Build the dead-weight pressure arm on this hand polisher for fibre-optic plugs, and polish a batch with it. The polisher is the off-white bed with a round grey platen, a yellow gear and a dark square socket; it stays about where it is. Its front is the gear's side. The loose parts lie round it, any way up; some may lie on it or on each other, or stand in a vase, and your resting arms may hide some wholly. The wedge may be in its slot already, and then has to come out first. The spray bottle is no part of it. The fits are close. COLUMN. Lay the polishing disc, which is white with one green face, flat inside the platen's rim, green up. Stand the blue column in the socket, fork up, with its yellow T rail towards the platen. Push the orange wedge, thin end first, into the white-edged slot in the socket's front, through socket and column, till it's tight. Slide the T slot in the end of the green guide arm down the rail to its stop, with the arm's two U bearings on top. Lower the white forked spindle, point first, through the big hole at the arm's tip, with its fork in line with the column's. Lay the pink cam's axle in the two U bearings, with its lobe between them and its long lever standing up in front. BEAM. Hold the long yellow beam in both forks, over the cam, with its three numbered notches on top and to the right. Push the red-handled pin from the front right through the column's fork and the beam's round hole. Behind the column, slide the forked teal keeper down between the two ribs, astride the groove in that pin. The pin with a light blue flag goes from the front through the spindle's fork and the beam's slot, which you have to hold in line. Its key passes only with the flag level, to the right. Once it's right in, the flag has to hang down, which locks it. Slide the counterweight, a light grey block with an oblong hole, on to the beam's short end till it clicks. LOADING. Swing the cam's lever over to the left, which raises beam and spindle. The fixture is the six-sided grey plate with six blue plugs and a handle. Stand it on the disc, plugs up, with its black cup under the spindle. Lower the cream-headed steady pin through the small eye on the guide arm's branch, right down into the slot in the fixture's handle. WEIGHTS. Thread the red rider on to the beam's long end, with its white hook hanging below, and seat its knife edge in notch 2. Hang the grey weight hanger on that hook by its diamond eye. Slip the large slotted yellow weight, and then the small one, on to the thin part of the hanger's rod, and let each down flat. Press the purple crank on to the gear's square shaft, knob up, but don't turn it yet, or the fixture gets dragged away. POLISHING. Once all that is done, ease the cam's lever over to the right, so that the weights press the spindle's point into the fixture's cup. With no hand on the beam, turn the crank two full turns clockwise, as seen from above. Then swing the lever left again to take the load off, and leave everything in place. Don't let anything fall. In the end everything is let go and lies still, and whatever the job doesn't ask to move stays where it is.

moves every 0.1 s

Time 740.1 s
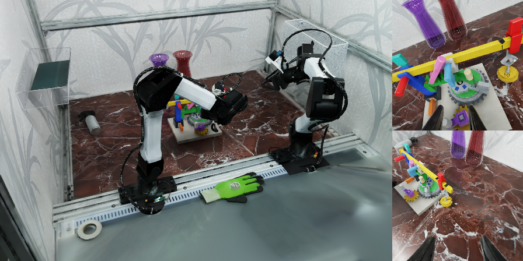C537 R567658552424550541547500588052 L508676531467536587592535520029

L488481510497493540500
L488480511496494541500
L484486510497495534500
L479490507498495527500
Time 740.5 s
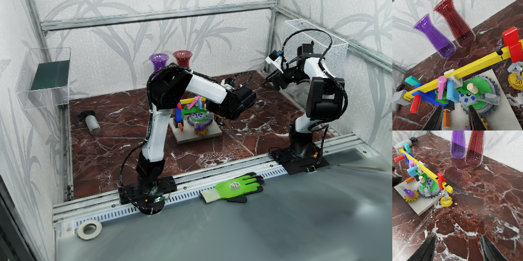C537 R567658552424550541547500588052 L510672536457529585580556521029

L478494505499496522500
L481496505499497518500
L484497506500497516500
L484499506500497515500
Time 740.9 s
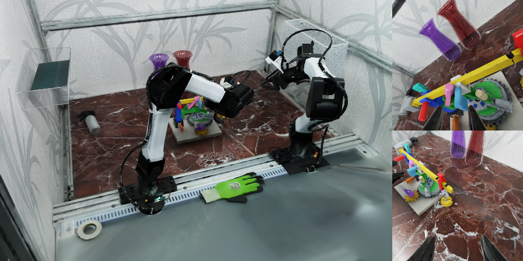C537 R567658552424550541547500588052 L508670538455527585575563521029

L485500502500497513500
L486501499499497512500
L487502497499497511500
L487502497499497511500
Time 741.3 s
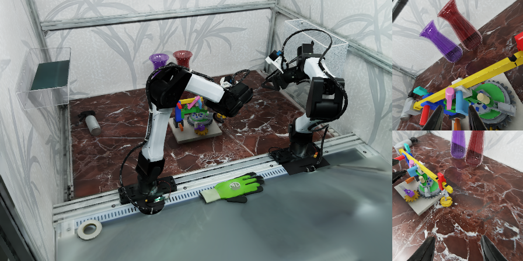C537 R567658552424550541547500588052 L507670539454526585574564520029

L487502497500497511500
L487502497500496511500
L488502497500497509500
L491501497500498507500
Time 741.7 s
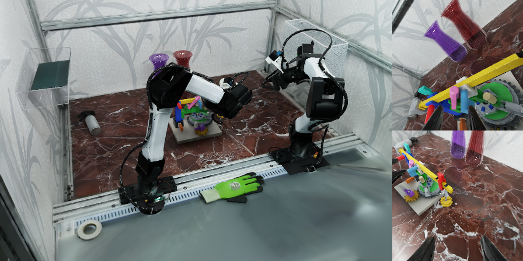C537 R567658552424550541547500588052 L505671539451522584569569522029

L494501498499499504500
L498499499
hold
hold
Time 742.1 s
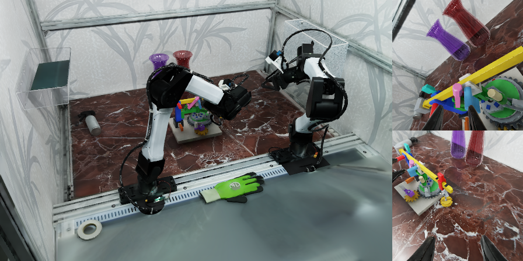C537 R567658552424550541547500588052 L504671538450521584566572521029

L501498501
L502498501
L502498501
L502498501
L502498501
L501499501
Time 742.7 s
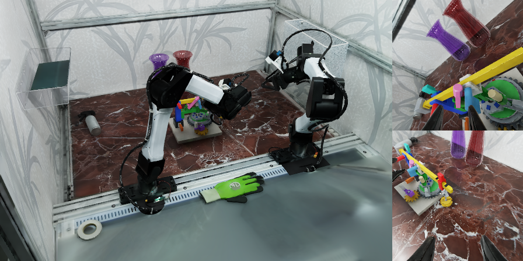C537 R567658552424550541547500588052 L504671539450521584566571522029

hold
hold
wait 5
L497500503500500500495
L494501507500499500495
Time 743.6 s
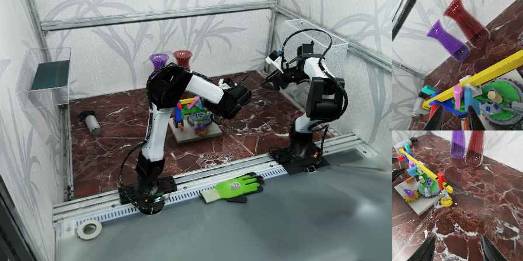C537 R567658552424550541547500588052 L504670539450521584567570523027

L492502510
L492504510
L494505509498502501500
L496504509498503501500
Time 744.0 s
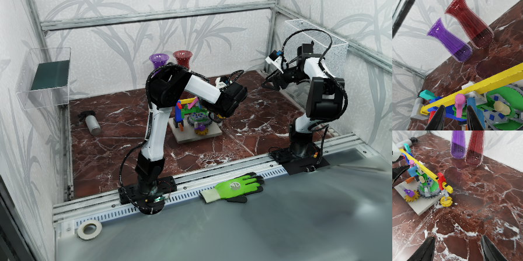C537 R567658552424550541547500588052 L501671543448521583567570524025

L497503508499503500500
L498501508
L498500507
L497500506
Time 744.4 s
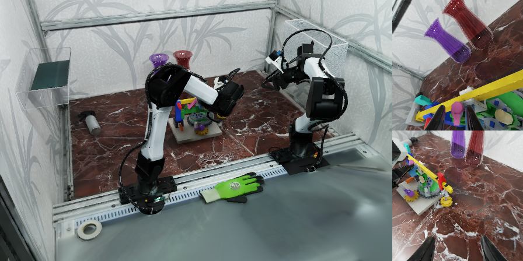C537 R567658552424550541547500588052 L500672546449522583568569524025

L496502505
L496502505
L498501503
hold
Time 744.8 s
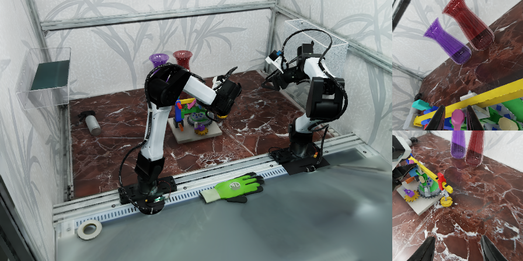C537 R567658552424550541547500588052 L499673548449522583568569524025

hold
L500502499
L499502498
L499501498
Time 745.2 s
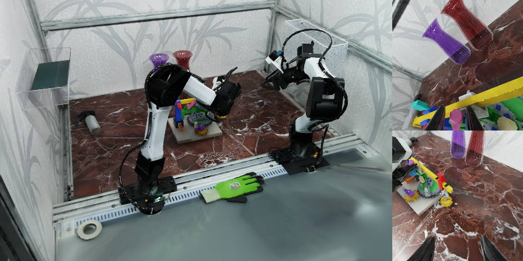C537 R567658552424550541547500588052 L499673548450522584568570523025

hold
hold
hold
hold
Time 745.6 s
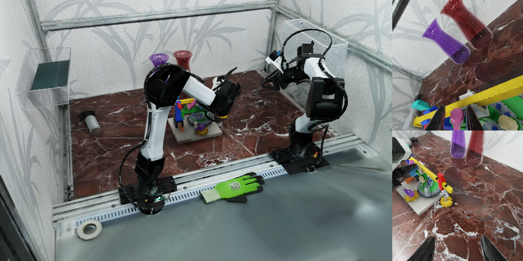C537 R567658552424550541547500588052 L499673548450522584568570522025

hold
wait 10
L499501500500499500495
L497502501500499500495
L497502501500499500494
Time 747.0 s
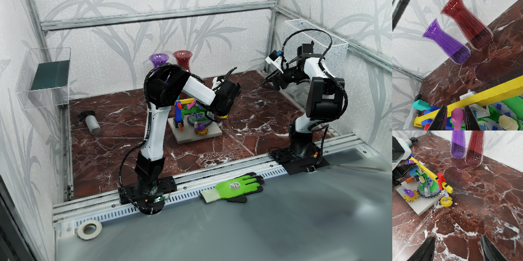C537 R567658552424550541547500588052 L499673547450522584568570522020

L497502501500499500494
L497502501500499500494
L497501501500499500494
L498501501500499500495
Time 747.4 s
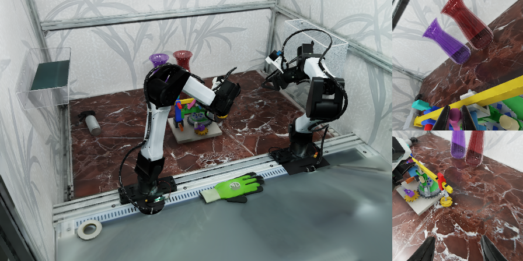C537 R567658552424550541547500588052 L498673547450522584568570522014

L498501501500499500495
L498501501500499500495
L499501501500499500507
L499501501
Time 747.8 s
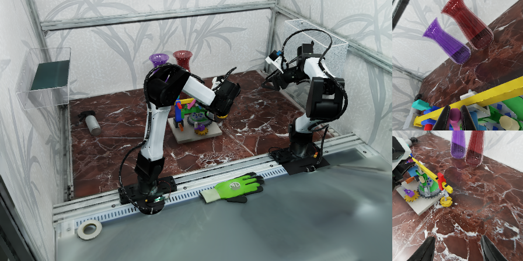C537 R567658552424550541547500588052 L498673548450522584568570522014

hold
hold
hold
hold
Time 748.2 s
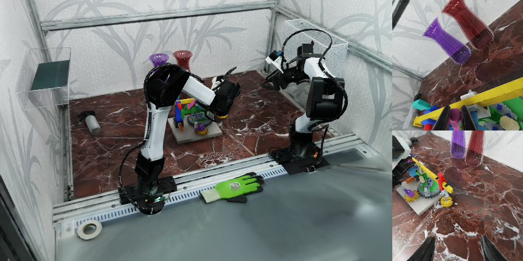C537 R567658552424550541547500588052 L498673548450522584569569523014

hold
hold
hold
hold
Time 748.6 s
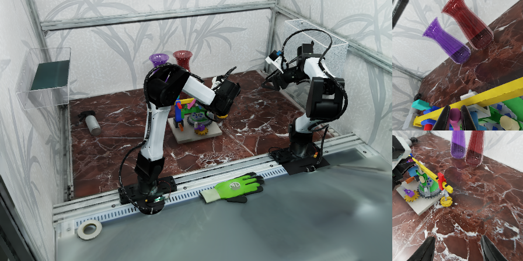C537 R567658552424550541547500588052 L498673548450522584569569523014

L497498499502500493514
L495494498505501485500
L493492497507501479496
L494493495507503477494
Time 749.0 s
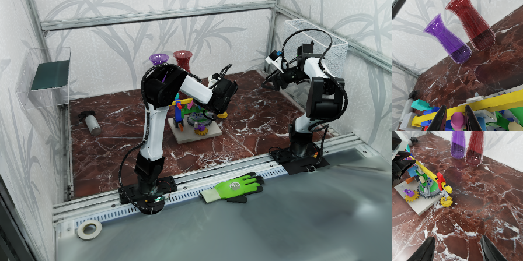C537 R567658552424550541547500588052 L496672548450524583573563526022

L496492494508503475494
L499491494509504474500
L499490495510504473500
L496488495511502474500
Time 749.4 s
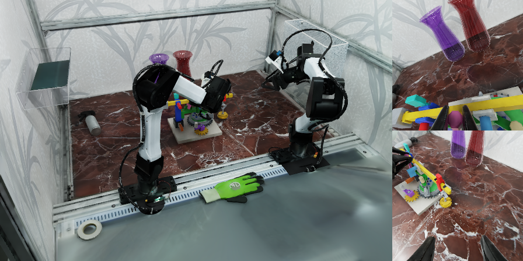C537 R567658552424550541547500588052 L493672547458531585586542527017

L493487495511501474495
L491486494511500475495
L489486493511499475495
L488487493511499476495
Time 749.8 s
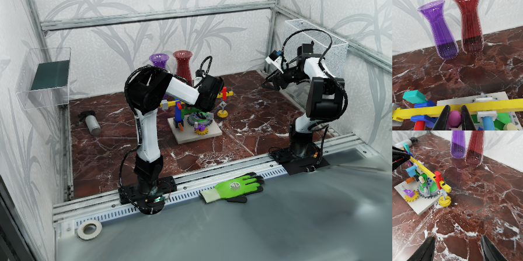C537 R567658552424550541547500588052 L491672546467535588594519528014

L488488493512498476495
L487488493512498476507
L487489493511498477500
L486490493511498477500
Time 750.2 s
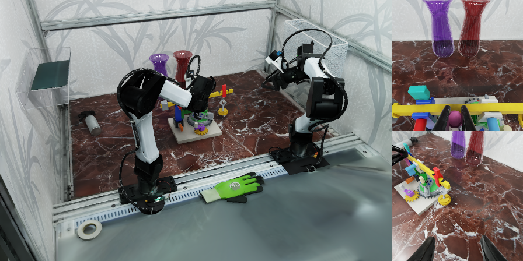C537 R567658552424550541547500588052 L488671545474535590596496529014

L486491493511498477500
L486491492511498477500
L485492492511497478500
L485493492511497478500
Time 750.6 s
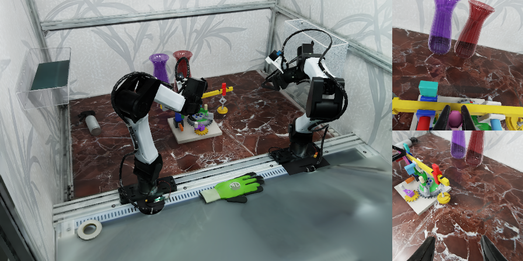C537 R567658552424550541547500588052 L485672544482534592592472528014

L485494492511497478500
L485495492511497478500
L485496492511497478500
L485496492510497478500
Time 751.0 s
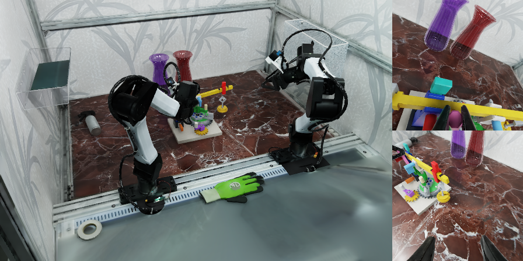C537 R567658552424550541547500588052 L482673543489531594583451526014

L486497492510497480500
L486497493509497481500
L487497493508496484500
L486498493508496484500
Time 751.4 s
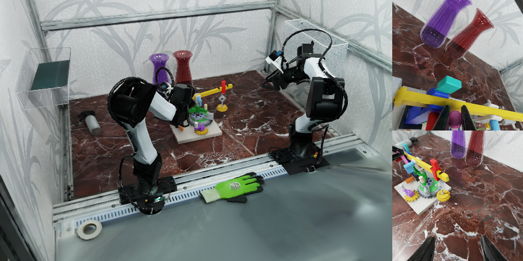C537 R567658552424550541547500588052 L481674542494528596575438523014

L484500493508495482500
L483501493508495482500
L484501493506494486500
L484502494504493489500
